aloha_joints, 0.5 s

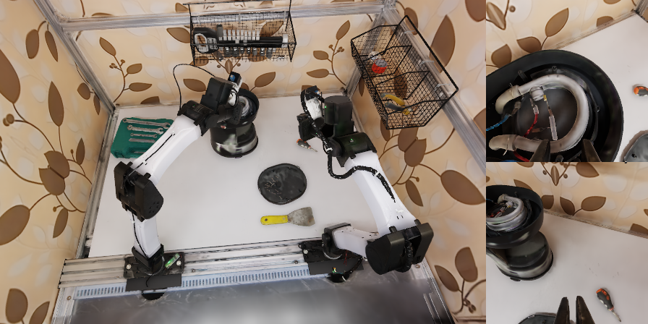R joints 10 65 67 -32 -9 -6, 349 -216 304, 81 31 -50, 35 -94 0, 6. L joints -39 109 110 -40 -6 -5, 437 -12 278, 67 -39 -63, -50 -86 0, 24. Camera -190 -1 956, 52 -2 -86, -8 -100 -2
[-0.679, 1.906, 1.918, -0.704, -0.097, -0.086, 0.26, 0.167, 1.134, 1.161, -0.553, -0.150, -0.097, 0.06]

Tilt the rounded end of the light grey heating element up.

[-0.686, 1.994, 1.994, -0.629, -0.090, -0.075, 0.26, 0.167, 1.134, 1.161, -0.553, -0.150, -0.097, 0.06]
